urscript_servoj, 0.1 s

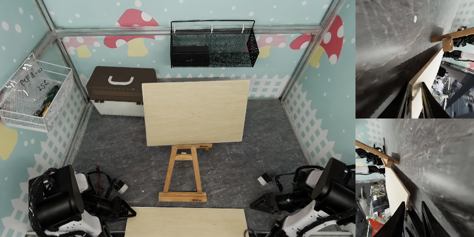R joints -38 97 31 -66 -42 -62, 125 -260 40, 2 83 -55, 14 -55 -82, 32. L joints 25 89 23 -60 44 41, 96 221 29, -9 -82 -57, 7 -58 81, 26. Camera -122 44 880, 64 0 -77, 0 -100 0
servoj([-0.6636, 1.6854, 0.5360, -1.1474, -0.7366, -1.0848]) # right
rq_move(167) # right
servoj([0.4375, 1.5610, 0.3965, -1.0447, 0.7721, 0.7169]) # left
rq_move(185) # left

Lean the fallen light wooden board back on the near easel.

servoj([-0.6954, 1.7289, 0.5087, -1.2428, -0.6933, -1.0577]) # right
rq_move(169) # right
rq_move(187) # left
